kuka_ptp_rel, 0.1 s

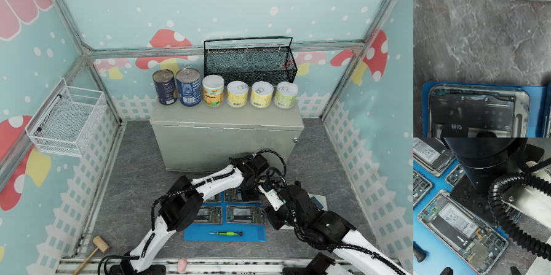R joints 39 47 38 -40 1 1, 201 -152 156, 53 38 -76, 60 -80 1, 40. L joints -54 137 114 -51 8 37, 299 -130 29, 4 -30 -95, -100 0 -4, 0. Camera -91 35 908, 62 3 -78, 2 -100 -3

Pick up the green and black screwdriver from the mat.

R: PTP_REL {A1 1.50, A2 0.96, A3 0.47, A4 -0.85, A5 0.48, A6 -0.13}
R: GRIP(39.9)
L: PTP_REL {A1 0.37, A2 -3.57, A3 -4.75, A4 2.80, A5 -0.38, A6 -1.79}
L: GRIP(40.0)
